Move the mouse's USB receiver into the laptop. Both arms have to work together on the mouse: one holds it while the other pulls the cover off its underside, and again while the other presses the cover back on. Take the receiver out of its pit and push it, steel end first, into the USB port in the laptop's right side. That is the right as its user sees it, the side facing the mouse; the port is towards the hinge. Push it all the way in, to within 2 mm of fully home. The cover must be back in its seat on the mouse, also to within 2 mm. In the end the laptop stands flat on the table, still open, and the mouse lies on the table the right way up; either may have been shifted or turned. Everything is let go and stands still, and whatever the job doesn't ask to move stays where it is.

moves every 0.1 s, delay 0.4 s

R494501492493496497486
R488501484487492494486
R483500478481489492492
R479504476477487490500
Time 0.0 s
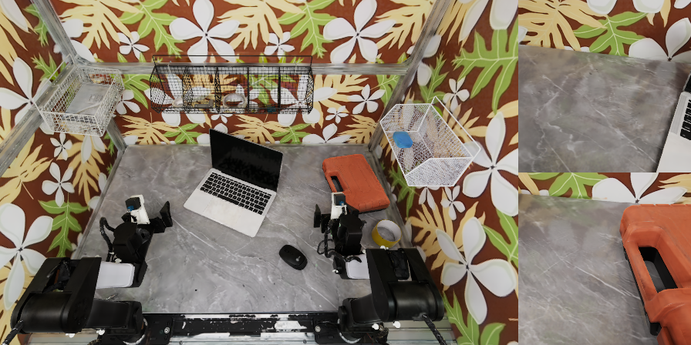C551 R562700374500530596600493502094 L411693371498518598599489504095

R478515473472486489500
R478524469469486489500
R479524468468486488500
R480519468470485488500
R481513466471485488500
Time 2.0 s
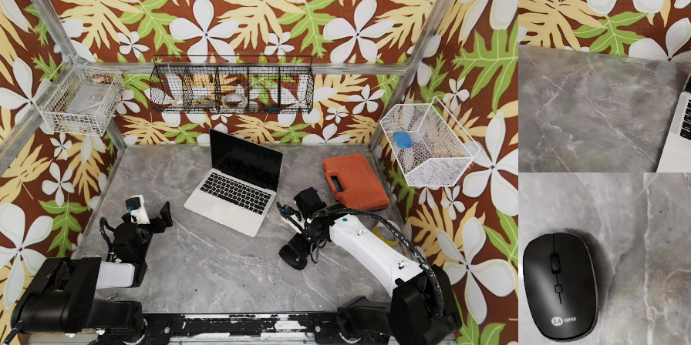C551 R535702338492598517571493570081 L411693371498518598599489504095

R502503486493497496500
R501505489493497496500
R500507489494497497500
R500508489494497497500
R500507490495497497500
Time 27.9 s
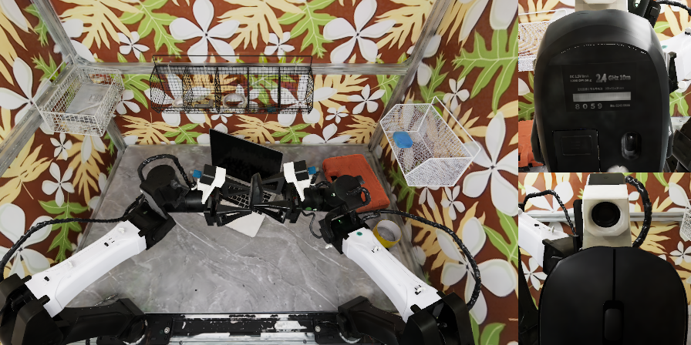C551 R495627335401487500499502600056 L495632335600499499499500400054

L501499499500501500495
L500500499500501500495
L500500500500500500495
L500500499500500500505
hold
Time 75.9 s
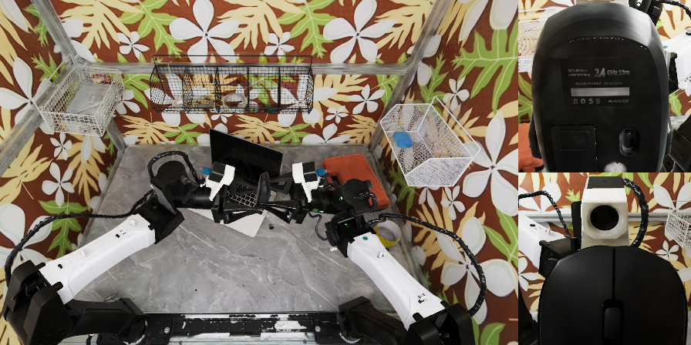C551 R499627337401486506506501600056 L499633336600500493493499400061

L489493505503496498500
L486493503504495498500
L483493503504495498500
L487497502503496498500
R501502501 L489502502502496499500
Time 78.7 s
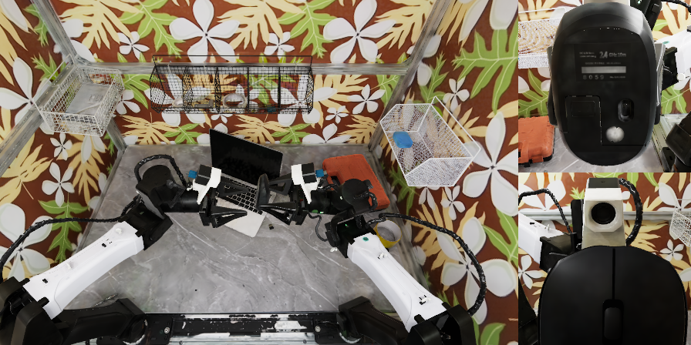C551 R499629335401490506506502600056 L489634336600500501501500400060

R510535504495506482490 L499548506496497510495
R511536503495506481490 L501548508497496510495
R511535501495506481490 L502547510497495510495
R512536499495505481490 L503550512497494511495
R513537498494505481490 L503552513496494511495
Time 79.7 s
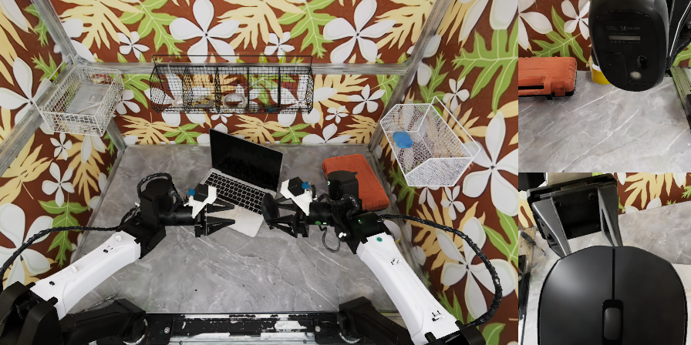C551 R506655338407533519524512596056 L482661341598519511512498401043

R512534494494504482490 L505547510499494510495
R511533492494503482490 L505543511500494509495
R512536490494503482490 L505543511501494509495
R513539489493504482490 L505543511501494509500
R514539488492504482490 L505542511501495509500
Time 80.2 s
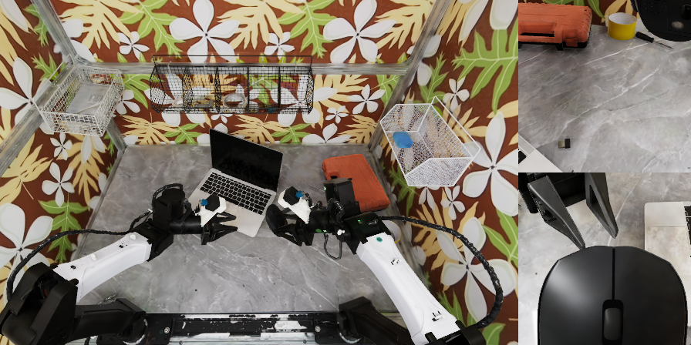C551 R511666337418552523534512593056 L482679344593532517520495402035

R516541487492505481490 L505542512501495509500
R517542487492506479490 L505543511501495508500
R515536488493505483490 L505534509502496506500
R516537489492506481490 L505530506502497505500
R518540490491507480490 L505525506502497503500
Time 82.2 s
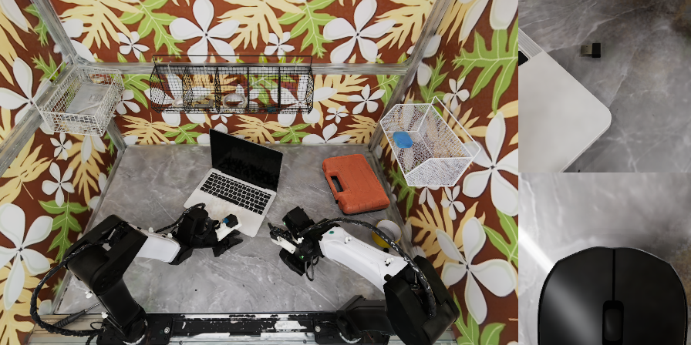C551 R530716328491599508562499579056 L484715350580552529534499406030

R499508499495499496490
R498507500495499496490
R498506499495499497490
R498504499496499497490
R499501498497499498490
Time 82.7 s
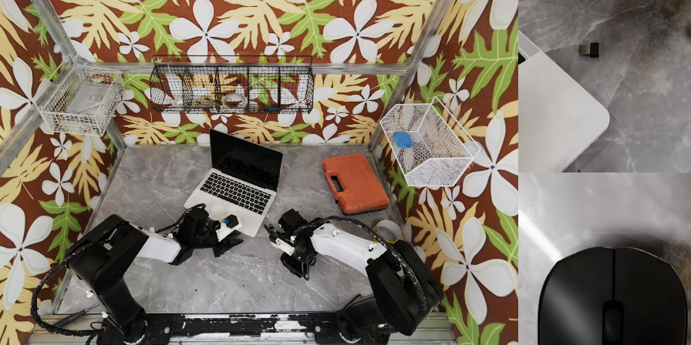C551 R530721327497600502563500578056 L484715350581552528534499406030

R499501497498499498490
R500501497498499498490
R499501497498499498490
R500501497497499499490
R500501497
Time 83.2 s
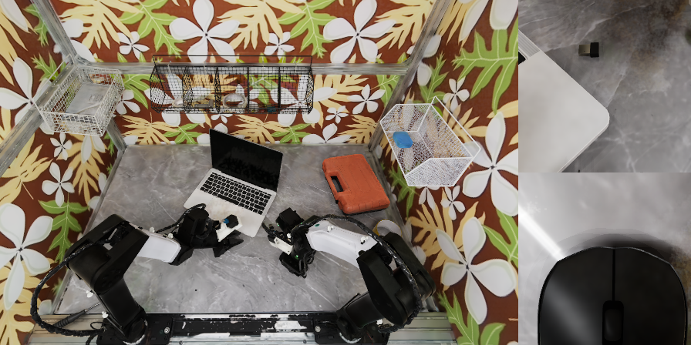C551 R530722328498600500563501578056 L484715350580552528534499406030

R501501497
R501501497
R501500497
R501500498
R501501498
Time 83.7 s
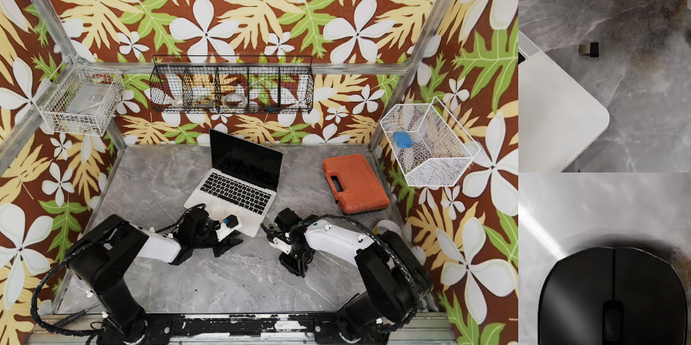C551 R530722328500600500562501578056 L484715350580552528534499406030

R501500498
R501500498
R501500498499500500515
R501501498499500500515
R501500498499500500513
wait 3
R500489501507500504500
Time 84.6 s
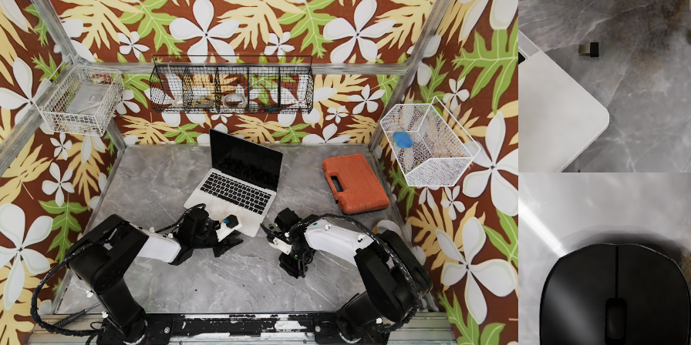C551 R530722328500600498562502578069 L484715350580552528534499406030

R500477501513500508500
R499469503518501512500
R498467506520502513500
R494478512519506513500
R492488516517509512500
R487496525516513513460
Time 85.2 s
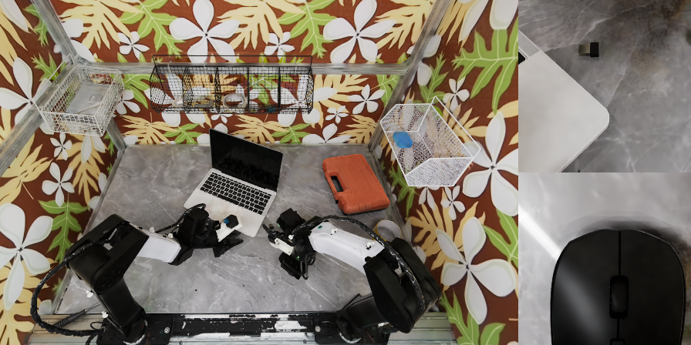C551 R530718327495600504562500578070 L484715350580552528534499406030

R483498532517516514460
R480498537519518516477
R479496539520519517500
R477495541521519517500
R477493543522519518500
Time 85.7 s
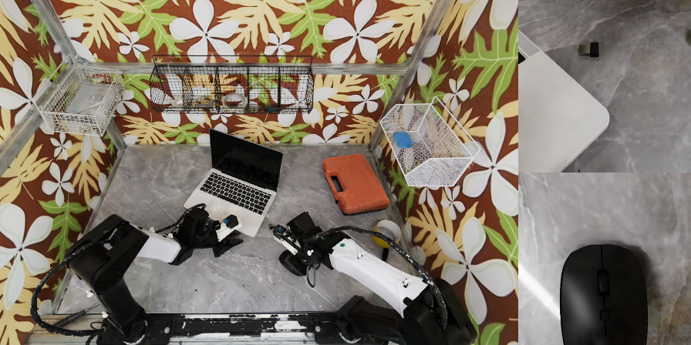C551 R528712330482595524567494574041 L484715350580552528534499406030

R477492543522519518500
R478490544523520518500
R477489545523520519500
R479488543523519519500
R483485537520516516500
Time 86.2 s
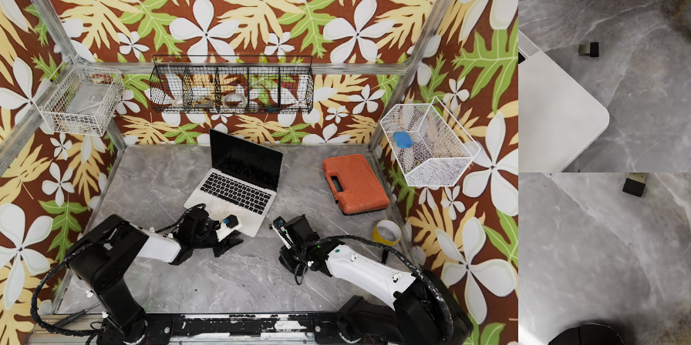C551 R522714340475586544581494558029 L484715350580552528534499406030

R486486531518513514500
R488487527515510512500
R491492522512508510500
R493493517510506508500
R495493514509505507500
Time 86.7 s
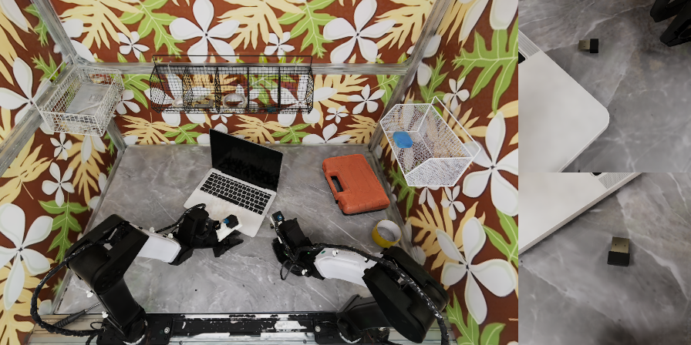C551 R516718351474574562590497543029 L484715350580552528534499406030

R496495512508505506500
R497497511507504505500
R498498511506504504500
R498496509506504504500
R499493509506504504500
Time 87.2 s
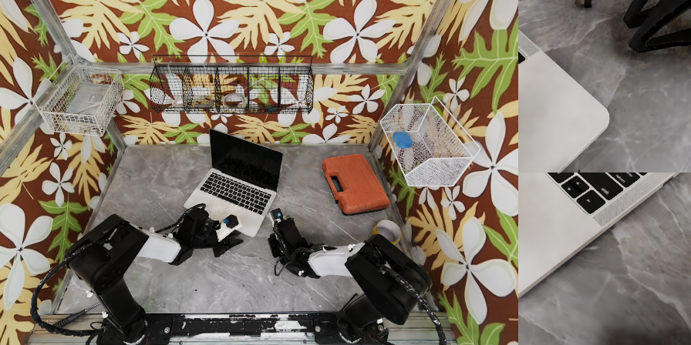C551 R513719356472568568593500538029 L484715350580552528534499406030

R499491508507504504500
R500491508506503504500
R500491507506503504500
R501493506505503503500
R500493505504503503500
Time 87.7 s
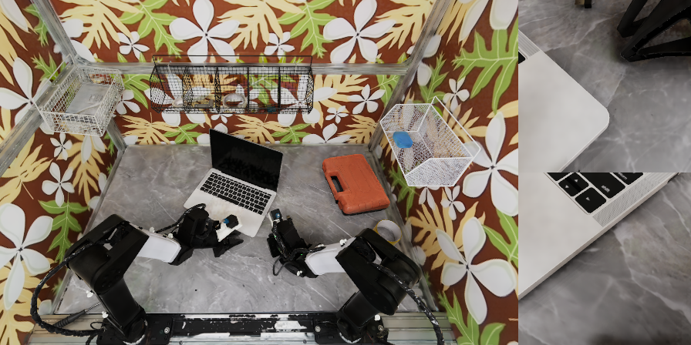C551 R513721357473568568593500537029 L484715350580552528534499406030

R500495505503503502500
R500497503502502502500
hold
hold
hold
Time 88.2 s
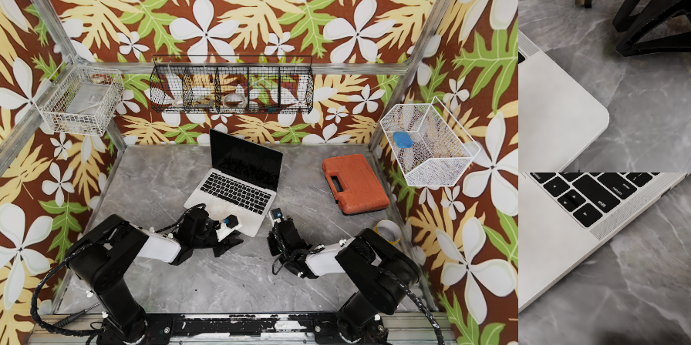C551 R513719359472564571593501536029 L484715350580552528534499406030

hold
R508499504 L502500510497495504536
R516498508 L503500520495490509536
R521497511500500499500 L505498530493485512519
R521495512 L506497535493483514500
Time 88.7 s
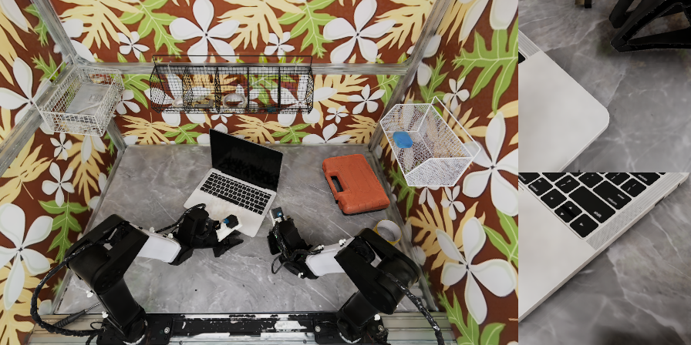C551 R513719359472563573594501534029 L484715350580552528534499406030

R516493511501497500500 L502502533491481516500
R514493511501496500500 L499507531489480518500
R511494509501496500500 L497509527488480517500
R508494507502495500500 L495508524490482516500
R505494506502495501500 L494507519491485514500
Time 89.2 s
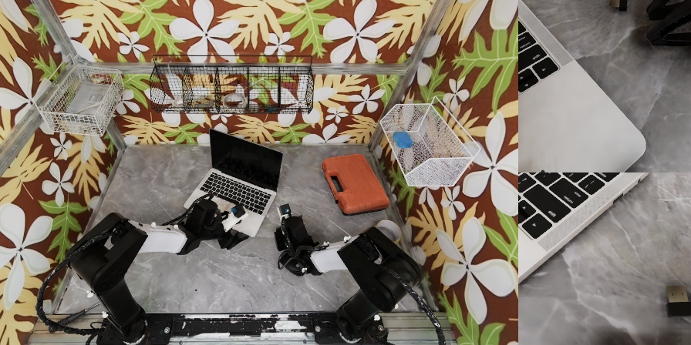C551 R521719364477564573595501530029 L487713360570562535547497412065

R502494504502496501500 L493506512494489510500
R501495504502496501500 L495504510495491509500
R501496503501496501500 L497502509496492507500
R502496504501497500500 L501499512497493507500
R502497504501497500500 L501497512498493506500
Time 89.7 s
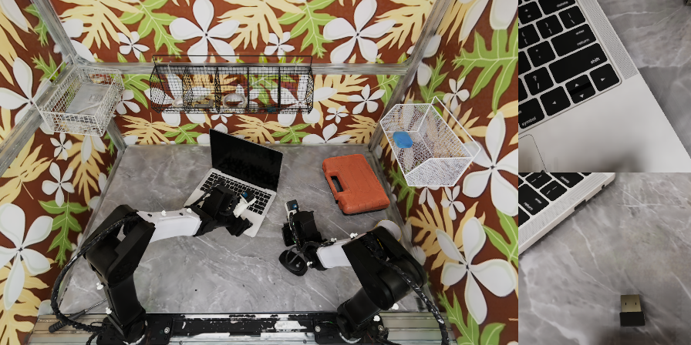C551 R526719366477564573595500530029 L488715369553576539562497422065

R502497504501497500500 L501497512498493506500
R503497504 L500498512498493506500
R501498503 L500498509499495505500
R499498502501497501500 L500498506500496504500
R498498501500497501500 L500498504500498502500
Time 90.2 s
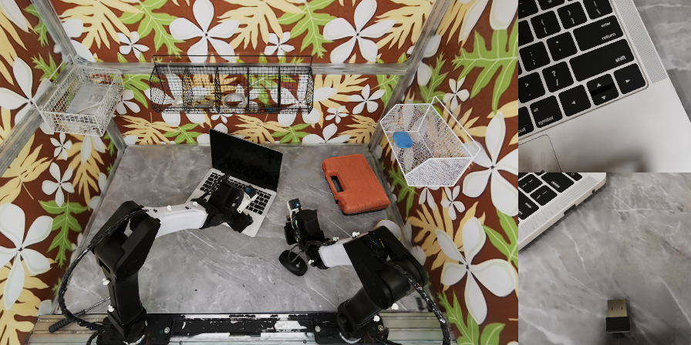C551 R528719368477563574595500530029 L487716372543582538569498427065

R498499501 L501497504
R498499501 L502496505
R498499501 L502495506
R498499501 L502495505
R498499501 L501497503
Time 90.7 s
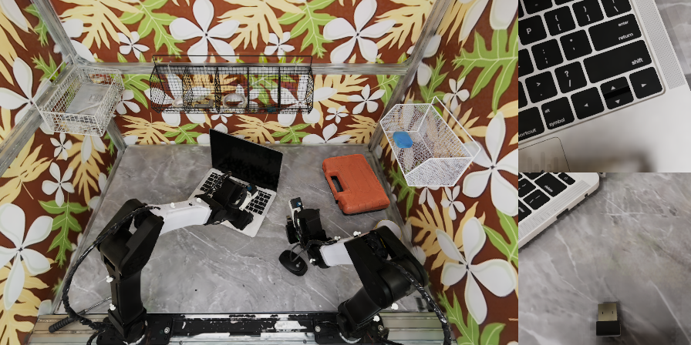C551 R529719368476563574595500530029 L487717373538585537571498430065

hold
hold
hold
hold
hold
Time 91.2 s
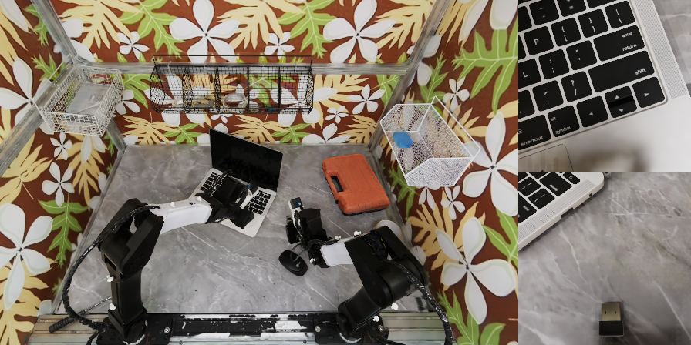C551 R529719368475563573595501532029 L487716374538584538572499431065

hold
hold
hold
R500502503
R499504506499500499500
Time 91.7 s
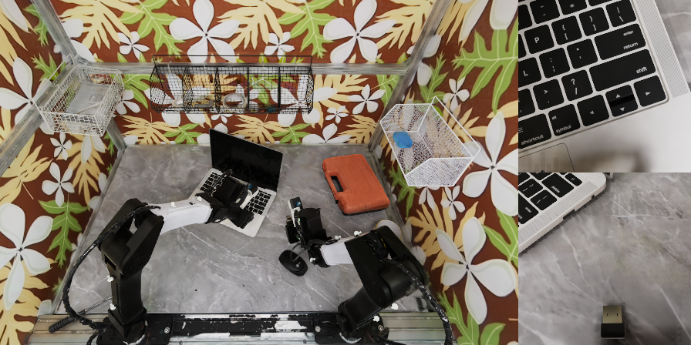C551 R528718369474563573595501532029 L487716374537584538572499431065

R499504506
R498503507
R498503506
R498504506499501499500
R498505506
R499506505499500499500
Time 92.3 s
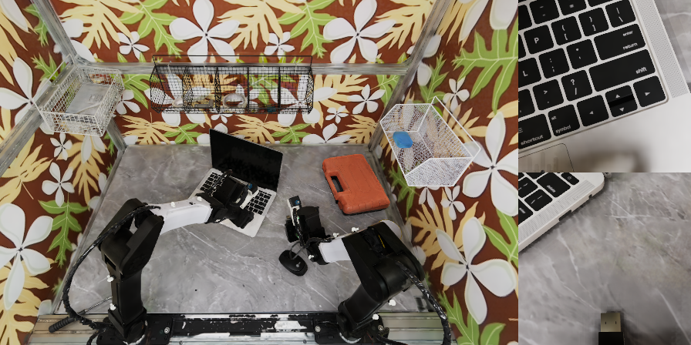C551 R528720370475564573595500532029 L487716374537584538572499431065

R499506502
R499502501
hold
hold
hold
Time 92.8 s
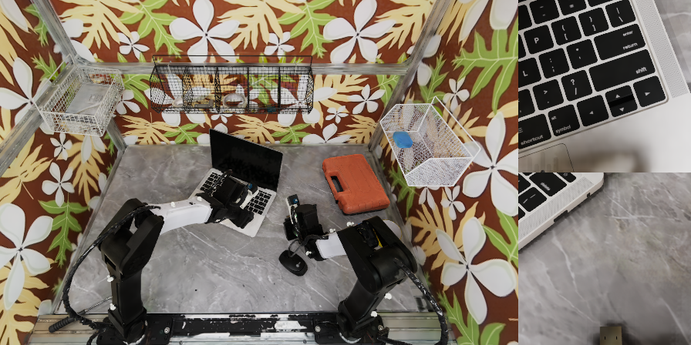C551 R528723372476566571595500532029 L487716374538584538572499431065

hold
R500499500501500500495
R500499500501500500495
R500499500500500500494
R500499500501500501494
R500499500501500501494
R500499500500500501494
R500500499500500500494
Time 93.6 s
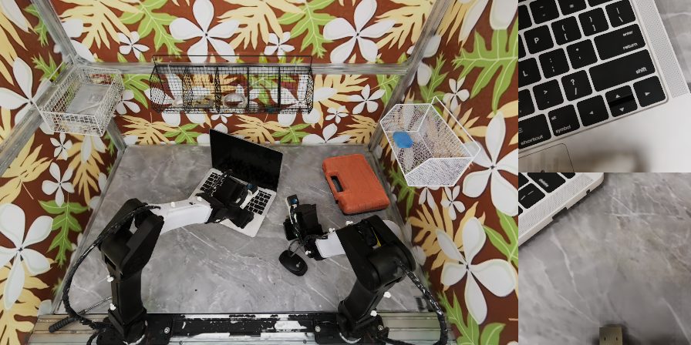C551 R528722372476566571595500532023 L487716374537584538572499431065

R500501499500500500494
R500501499500500500495
R500501499500500500495
R500501499500500500495
R500501499499500500495
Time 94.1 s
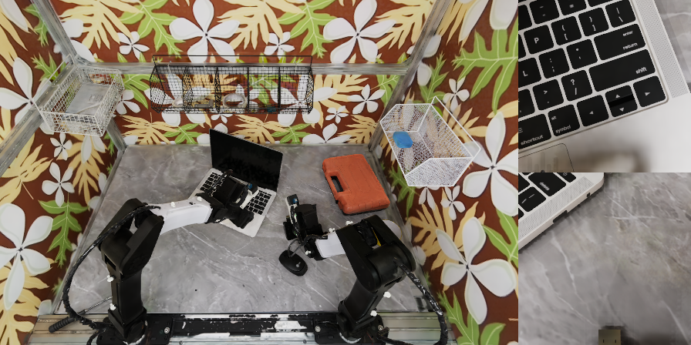C551 R528722372476566571595500532013 L487716374537584538572499431065

R500501499499500500507
R500501499
R501501499
R501502499
R501502499
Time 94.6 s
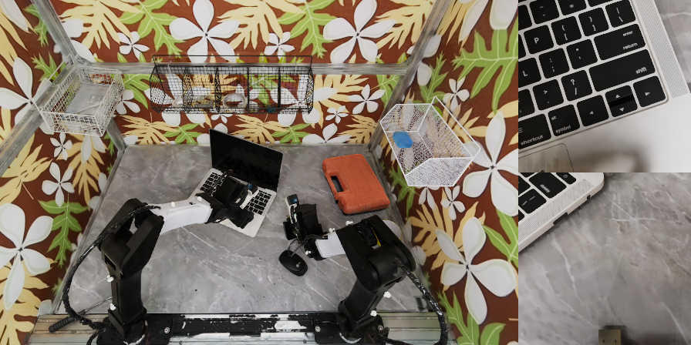C551 R527722373476565572595500532013 L487716374537584538572499431065

R501501499
hold
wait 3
R501492499 L500502500
R501484499 L500504500
R497480504503496502500 L500505500499500501500
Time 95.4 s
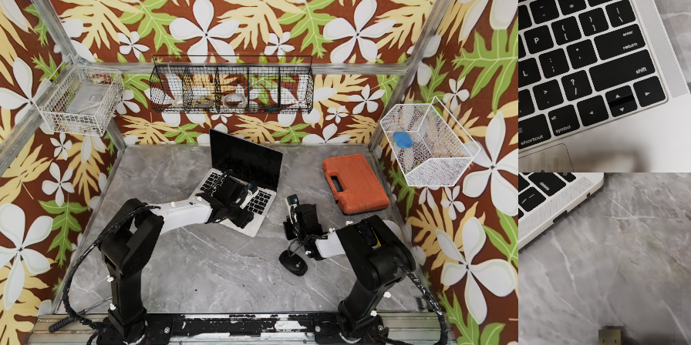C551 R528722372476566571595500532013 L487716374537584538572499431065

R493478511508491504500 L500507500
R488485516511485505500 L500507500
R484488519514481507500 L500507500
R480491520516478507500 L500506500499500501500
R478490520517477508500 L501507500
R476486522520476509500 L501507501
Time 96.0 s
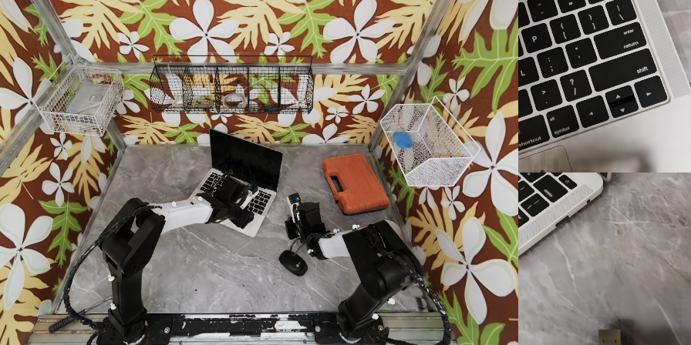C551 R528719373472564571593501536013 L487717374537585538572499431065

R475483524521476509500 L501506501499500501500
R478486525518481507500 L500505501
R482490521514486505500 L500504501
R486494517510490503500 L499504499
R490496513507493502500 L499504499
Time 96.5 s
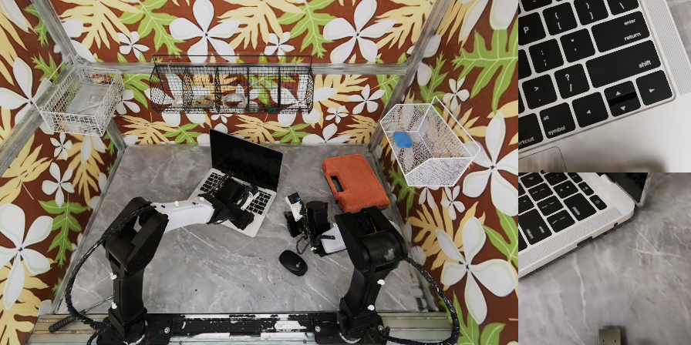C551 R525722378453555569584504554013 L487719374536586536572499431065

R491497511506495502500 L499505499499500501500
R491498509505496501500 L498506499
R491498508504496501500 L498507499
R490500507503496501500 L498507499
R489501507503496501500 L498508498498500501500
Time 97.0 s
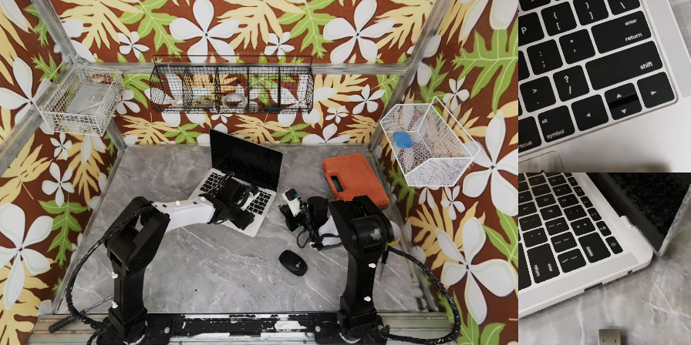C551 R521722384442545567576503565013 L488720374536586536572499431065

R489502506503497500500 L498509498
R492502504502497500500 L497509498
R493502502 L497509499
R493502501 L497509499
R493502500 L497509499
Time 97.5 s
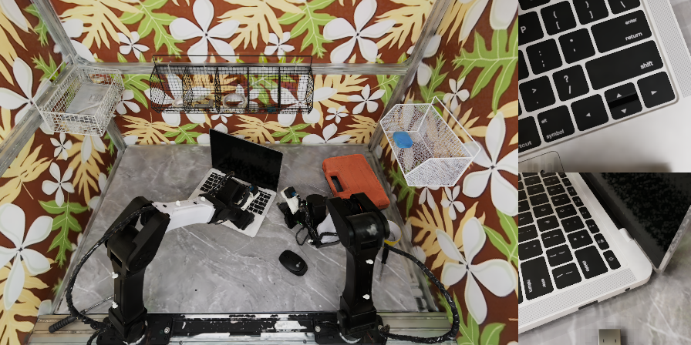C551 R519722387440543567575502566013 L488720374536586536572499431065

R493502500 L497509499
R493502500 L497509499
R493502499 L497508499
R495502498 L498508498
R497502498 L498508498
R499502499 L498508498
R499502499 L497508499
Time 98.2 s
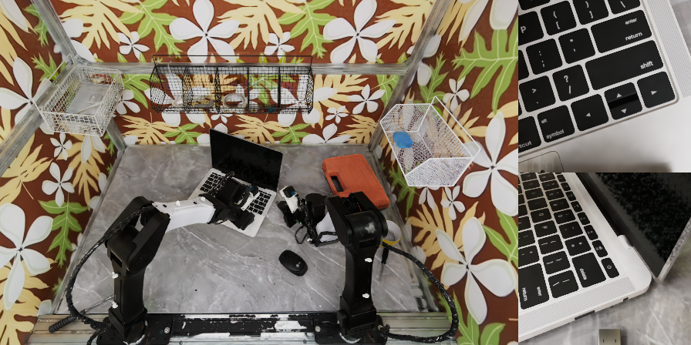C551 R518722388439542567575501567013 L488720374536586536572499431065

L497508499
R500502499 L497508499
L498508498
L498508498
L498508498
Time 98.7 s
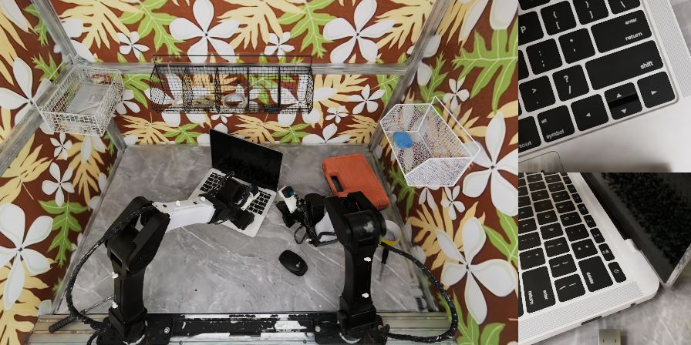C551 R517722388438542567574501568013 L488720374536586536572499431065

L498508498
L498508498
L497508498
R497501499 L497509499
R494501499500499499500 L497510498
R495501499 L498510498
R497501500 L498511498
R499501502 L498511498
R499502502499501498500 L498511498
R499502503498501497500 L498511498
R499502502497501496500 L497511498
R499502502496501495500 L497511498
R499502502495501495500 L497511498
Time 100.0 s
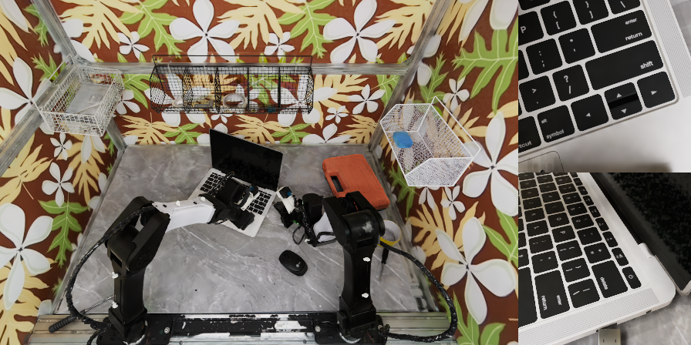C551 R515722387437542566572500569013 L488720374536586536572499431065

R498502502495502494500 L498511498
R500502500496502495500 L497511498498500502500
R500502500497502496500 L497511498498500502500
R500503500498501497500 L497511498498500502500
R500502500498501497500 L497511498498500502500
R500502500498501497500 L497511498
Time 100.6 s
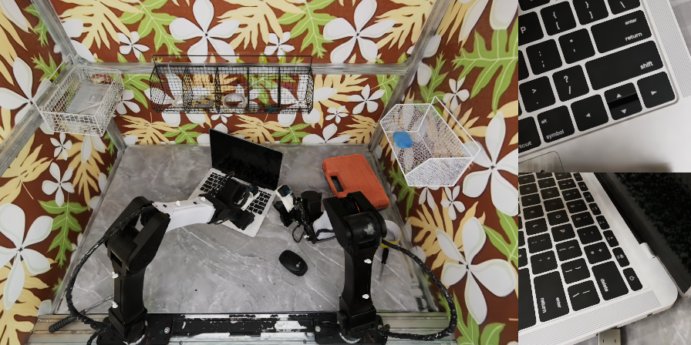C551 R515722388438546564572501569013 L488720375536586536572499431065

R500502500498501498500 L497511498
R500502500498502498505 L498511498
R500502500 L498511498
R500502500 L497511498
R500502500 L497511497
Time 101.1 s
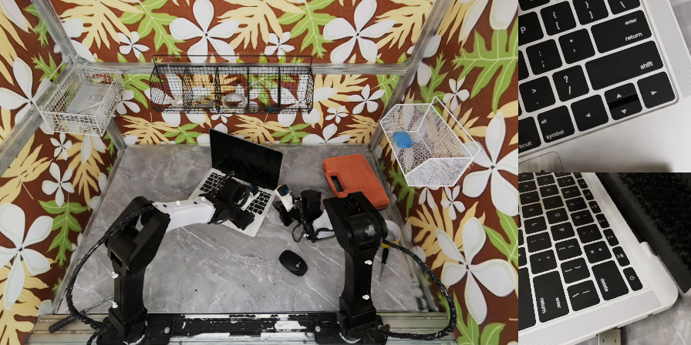C551 R515722388439547563572500569013 L488720375536586536572499431065

R500502500 L497511497
R500502500 L497511497
R500502500 L497511497
R498503495498500498500 L497511497
R496503492497499499500 L497511497
R496503490496499499500 L497511497
R496504490496499499500 L497511497
R495504489496498499500 L497511497
R496504489496498499500 L497511497
R496504490496498499500 L497511497
R497503493497499499500 L497511497
R498502495498500498500 L497511497
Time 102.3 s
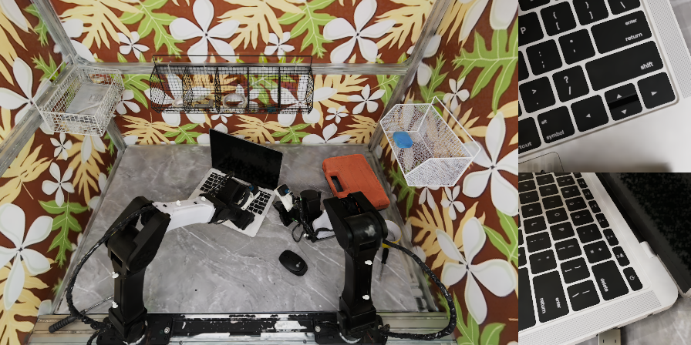C551 R515722388439547563572500569012 L488720375536586536572499431065

R499501498499501498500 L497511497
R499500499 L497511497
L497511497
L497511497
L497511497
L497511497
L497511497
L497511497
L497511497
L497511498
L497511498
L497511497
L497511497
L497511497
L497511497
L497511497
L497511497
